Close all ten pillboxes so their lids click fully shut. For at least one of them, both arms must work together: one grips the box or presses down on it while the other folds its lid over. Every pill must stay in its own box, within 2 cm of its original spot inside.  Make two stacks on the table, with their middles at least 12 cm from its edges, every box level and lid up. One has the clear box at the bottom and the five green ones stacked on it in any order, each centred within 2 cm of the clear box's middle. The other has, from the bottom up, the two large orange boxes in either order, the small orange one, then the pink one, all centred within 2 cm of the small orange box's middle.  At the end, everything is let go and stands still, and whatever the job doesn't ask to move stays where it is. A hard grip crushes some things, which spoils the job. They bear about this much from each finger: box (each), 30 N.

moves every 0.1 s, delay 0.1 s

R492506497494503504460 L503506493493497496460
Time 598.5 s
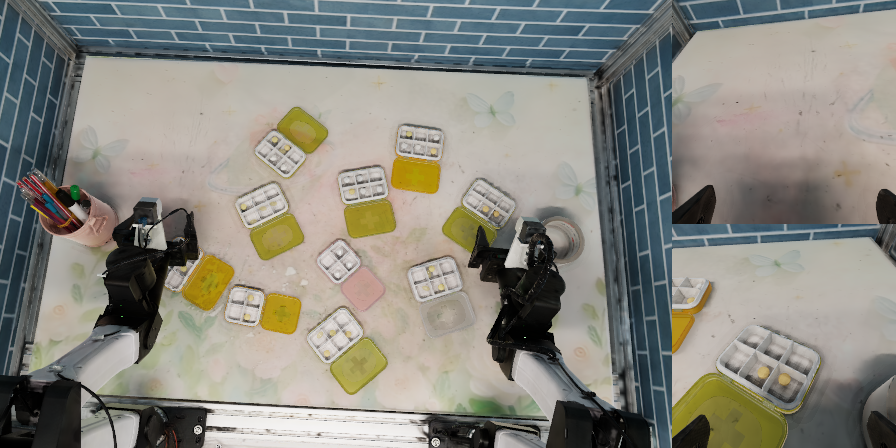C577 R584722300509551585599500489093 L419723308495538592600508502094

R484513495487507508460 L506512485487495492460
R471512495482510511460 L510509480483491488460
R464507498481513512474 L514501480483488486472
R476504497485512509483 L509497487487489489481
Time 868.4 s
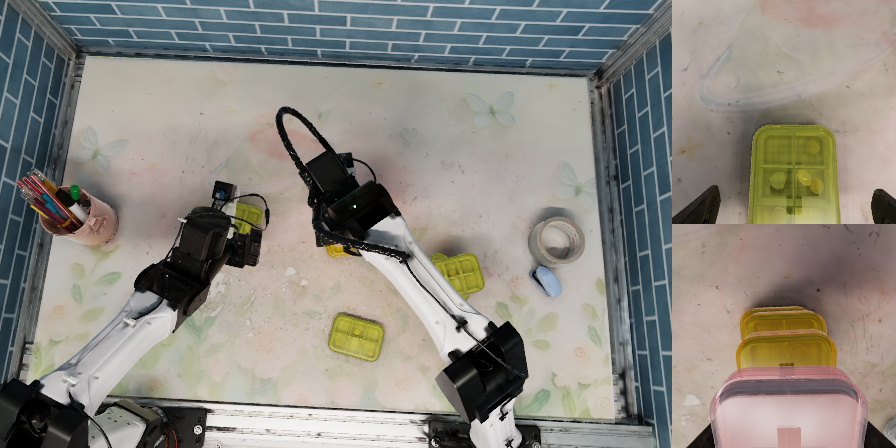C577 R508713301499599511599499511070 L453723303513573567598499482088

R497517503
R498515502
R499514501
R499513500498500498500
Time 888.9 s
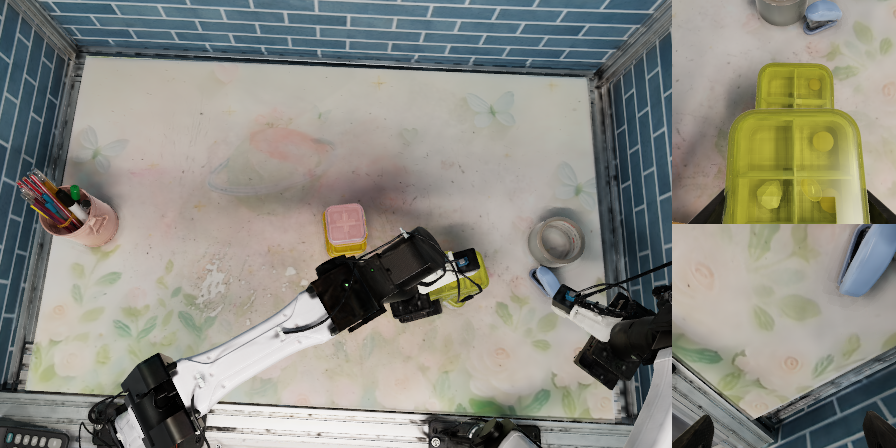C577 R608706252504600496561500579088 L539699274564574519530499405071

L501496501
L501496501
L501496501
L500497500
L499498500
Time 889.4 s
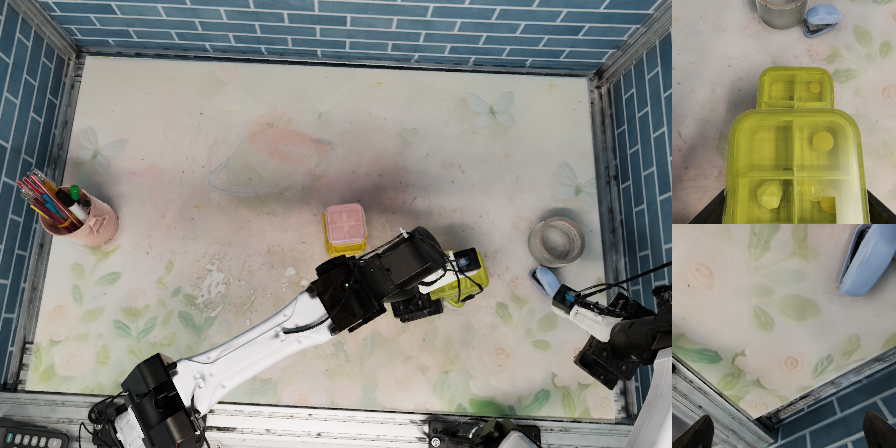C577 R608706252504600496561500579088 L539699274565574519530499405071

L499498500
L499498500
L499499500
L499499500
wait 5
L510503502
L521507504500501500500
L532511506
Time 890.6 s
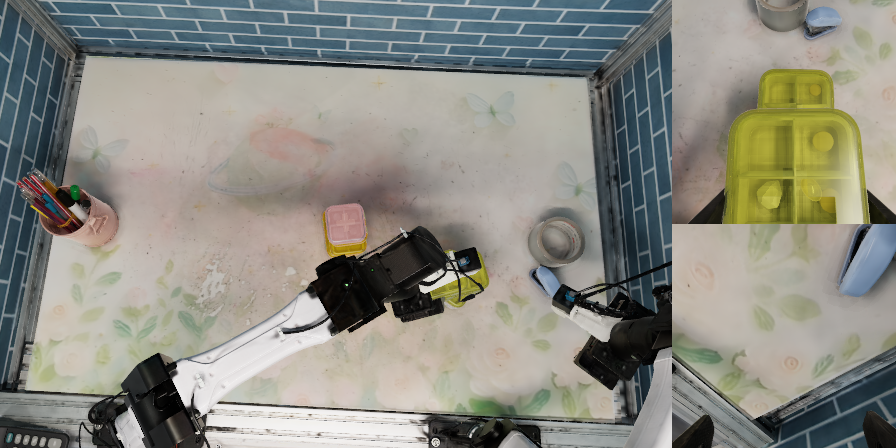C577 R608706252504600496561500579088 L540698274566573520530499404071

L538523507
L528538504497501505500
L518544502496500507500
L507540501496499507500
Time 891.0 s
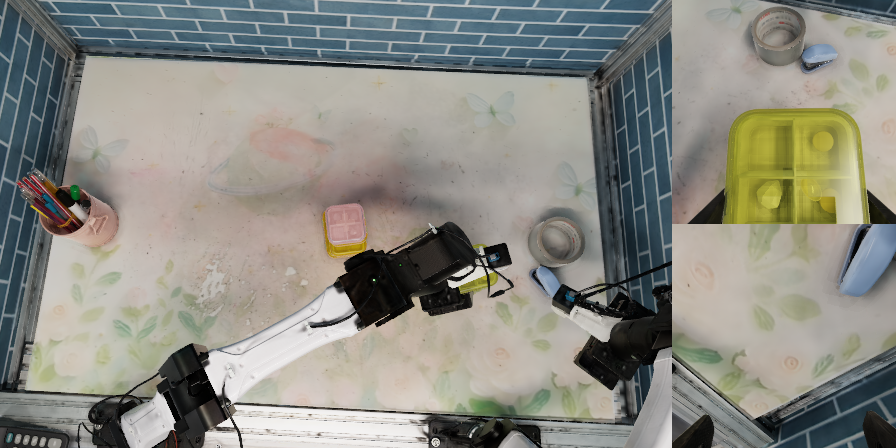C577 R608706252504600496561500579088 L552698276569570520527500404071

L504531502497499505500
L503522501498499503500
L502519501499499503500
L502519501499499503500
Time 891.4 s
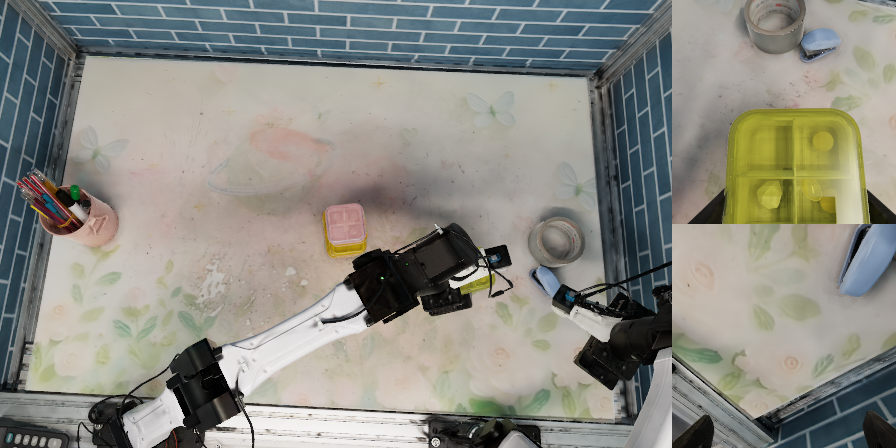C577 R608706252504600496561500579088 L552703276567572518527499404071

L502519501498499503500
L502519501499499503519
L502519501499499503519
L502518501499499503512
L501517501498499503500
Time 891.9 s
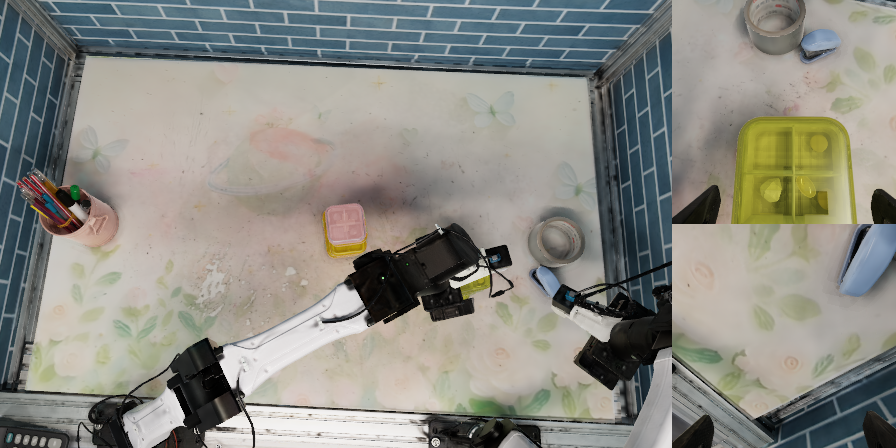C577 R608706252504600496561500579088 L553704276567572518527499404088

L500512501
L499503501
L499497501
L499495501
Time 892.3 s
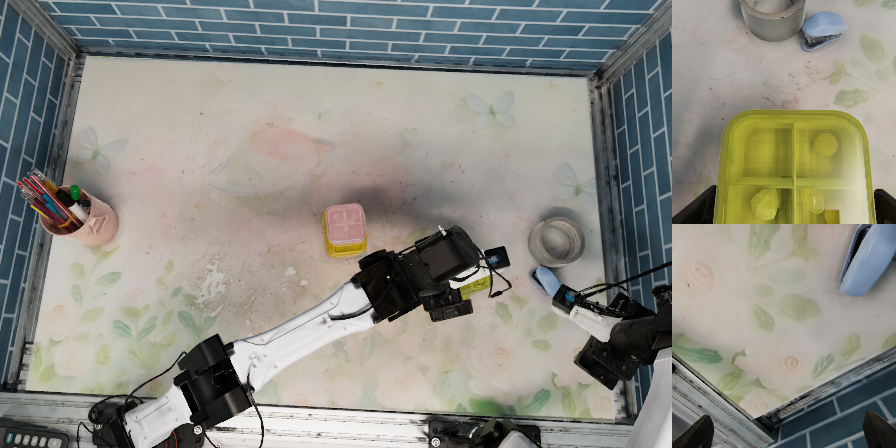C577 R608706252504600496561500579088 L553709276565574517528498404088

L499489501
L499484501
L499477501
L498476500
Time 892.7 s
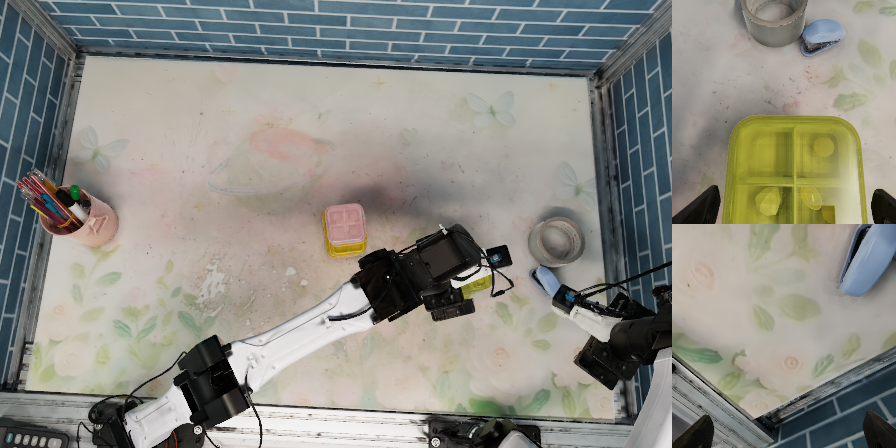C577 R608706252504600496561500579088 L553705277566573518528499404088

L493477498
L487481496498498505500
L478482494498497504500
L472481492499496501500
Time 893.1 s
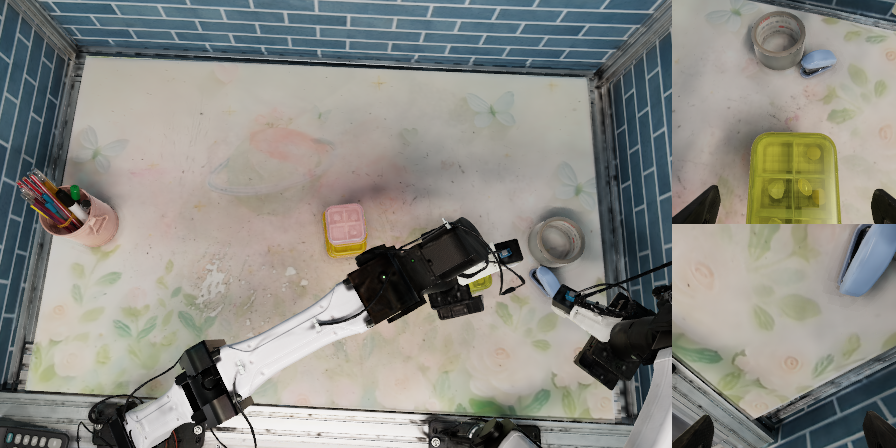C577 R608706252504600496561500579088 L553694277568570520528499404088

L461486493499496502500
L457474496501496498500
L462466511503497495500
L463470525503496495500
